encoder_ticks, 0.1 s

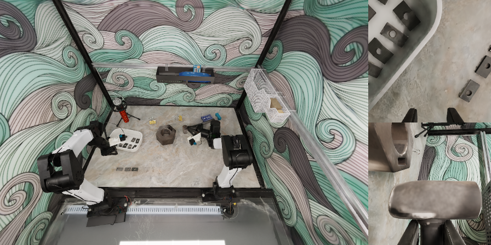R joints -3 97 36 42 -57 -103, 384 -179 155, 55 82 -19, 15 12 98, 20. L joints 7 94 66 -61 14 75, 290 300 103, 6 -25 -97, -93 -38 4, 31. Camera -146 -61 882, 62 -10 -77, -12 -99 3
2014,3156,2458,2523,1398,874,20,2128,3113,2804,1350,2212,2897,31

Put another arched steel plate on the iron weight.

2014,3156,2458,2523,1398,874,0,2113,3197,2900,1400,2198,2735,30
